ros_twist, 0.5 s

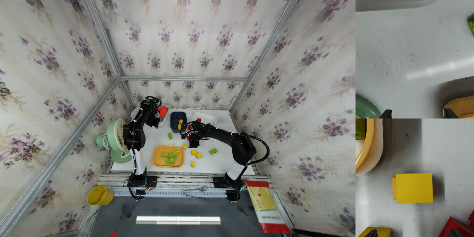R 267 -44 69, 1 40 -91, 100 -5 -1, 58. L 374 256 155, -1 -1 -100, -28 -96 1, 43. Camera -148 66 854, 66 -1 -75, 1 -100 2

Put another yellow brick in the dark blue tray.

right_twist: {linear: {x: 0.000, y: 0.008, z: -0.019}, angular: {x: 0.00, y: 0.01, z: 0.00}}
right_gripper: {position: 0.059}
left_twist: {linear: {x: 0.000, y: 0.000, z: 0.000}, angular: {x: 0.00, y: 0.00, z: 0.00}}
left_gripper: {position: 0.043}
